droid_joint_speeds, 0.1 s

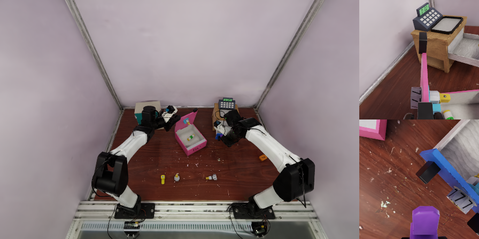R joints 22 89 79 -62 4 -22, 326 -200 158, 31 4 -95, 62 -77 17, 21. L joints -14 92 66 6 41 25, 426 85 248, 53 -81 -26, -85 -49 -19, 18. Camera -112 59 873, 64 1 -77, 0 -100 -2

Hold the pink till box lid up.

[0.00, 0.00, 0.00, 0.00, 0.00, 0.00, 1.00, 0.00, 0.02, 0.02, 0.00, 0.01, 0.00, 0.82]
